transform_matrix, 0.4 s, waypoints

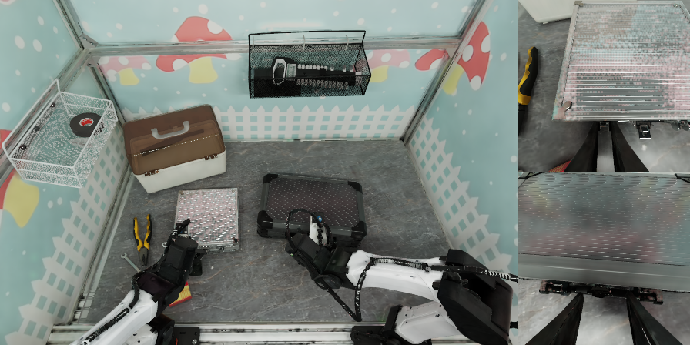R 253 -117 71, 73 -4 -68, -5 -100 1, 53. L 229 256 47, 70 3 -72, 5 -100 0, 14. Camera -126 41 883, 62 0 -78, 0 -100 -1
right matrix: 0.680 -0.049 0.731 0.253 -0.028 -0.999 -0.042 -0.117 0.732 0.008 -0.681 0.071; gripper: 0.053
left matrix: 0.715 0.050 0.697 0.229 0.035 -0.999 0.035 0.256 0.698 0.000 -0.716 0.047; gripper: 0.014

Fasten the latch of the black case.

right matrix: 0.679 -0.051 0.732 0.257 -0.031 -0.999 -0.041 -0.111 0.734 0.006 -0.680 0.073; gripper: 0.052
left matrix: 0.715 0.050 0.697 0.229 0.036 -0.999 0.035 0.256 0.698 0.000 -0.716 0.048; gripper: 0.000
